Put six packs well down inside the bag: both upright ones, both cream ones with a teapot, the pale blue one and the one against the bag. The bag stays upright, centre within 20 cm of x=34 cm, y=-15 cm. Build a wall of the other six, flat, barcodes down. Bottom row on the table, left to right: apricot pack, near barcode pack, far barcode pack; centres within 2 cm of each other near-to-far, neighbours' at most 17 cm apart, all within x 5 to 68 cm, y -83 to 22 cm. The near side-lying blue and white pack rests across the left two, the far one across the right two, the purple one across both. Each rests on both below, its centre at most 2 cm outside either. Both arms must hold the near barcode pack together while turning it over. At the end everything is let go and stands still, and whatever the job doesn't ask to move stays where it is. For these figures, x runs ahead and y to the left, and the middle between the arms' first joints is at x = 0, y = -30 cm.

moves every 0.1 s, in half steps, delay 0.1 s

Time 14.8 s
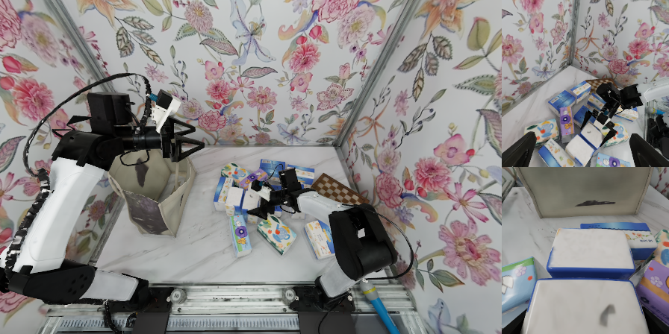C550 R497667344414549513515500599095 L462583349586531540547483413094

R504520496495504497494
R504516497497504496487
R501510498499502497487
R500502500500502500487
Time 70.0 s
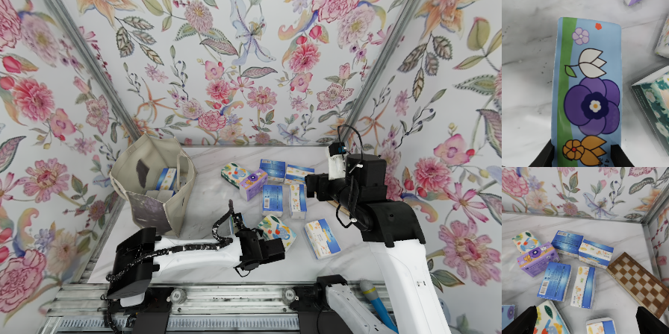C550 R552612336491559580599501511094 L490675306485587547596500529044

L503498499500500500494
L503498499500500500494
L500498500501500498504
hold
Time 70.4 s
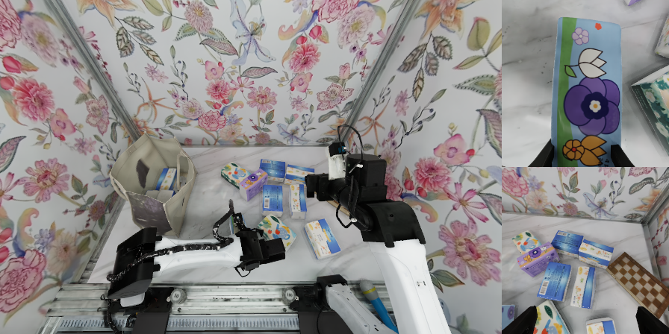C550 R552612336491559580599501511094 L490675306485587547596501529044

hold
L487488496497500505500
L473478491496500513500
L484442488491508509500
L501408485487514503500
L499372506481518484500
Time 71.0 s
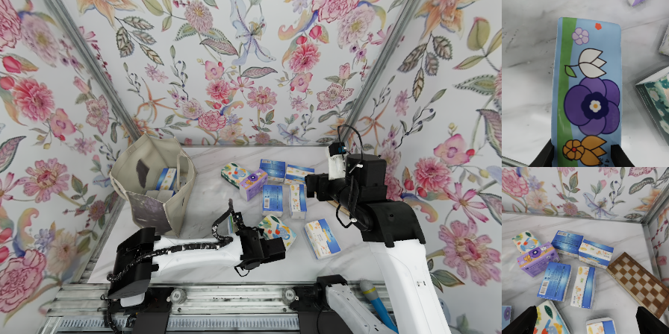C550 R552612336491559580599501511094 L490671305483588545596505527044

L483346525477520471500
L454332544480524459500
L444326550484526452500
L445334544495532448500
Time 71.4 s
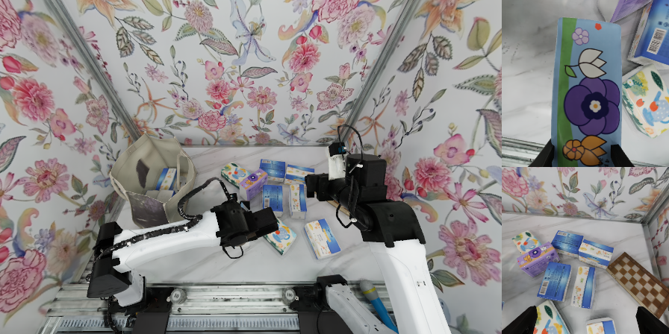C550 R552612336491559580599501511094 L485647312503593537597488522044

L453340541503536445500
L453346541514534445500
L454342544525530441500
L447338547536522442500
